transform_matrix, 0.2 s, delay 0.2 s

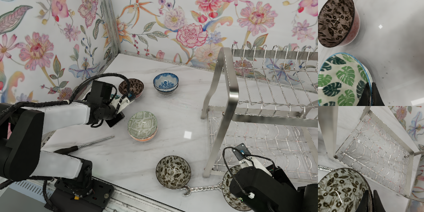R 150 -181 195, 73 11 -67, 55 -68 49, 8. L 302 325 61, 62 5 -78, -46 -78 -42, 5. Camera -130 -29 717, 60 24 -76, 34 -94 -2
right matrix: 0.400 0.553 0.731 0.150 0.729 -0.675 0.112 -0.181 0.556 0.488 -0.673 0.195; gripper: 0.008
left matrix: 0.630 -0.464 0.622 0.302 -0.622 -0.782 0.047 0.325 0.465 -0.416 -0.781 0.061; gripper: 0.005

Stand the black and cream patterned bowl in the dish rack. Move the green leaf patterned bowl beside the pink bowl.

right matrix: 0.331 0.421 0.844 0.193 0.866 -0.490 -0.096 -0.226 0.373 0.763 -0.527 0.204; gripper: 0.000
left matrix: 0.631 -0.477 0.612 0.300 -0.624 -0.781 0.035 0.323 0.461 -0.404 -0.790 0.054; gripper: 0.038
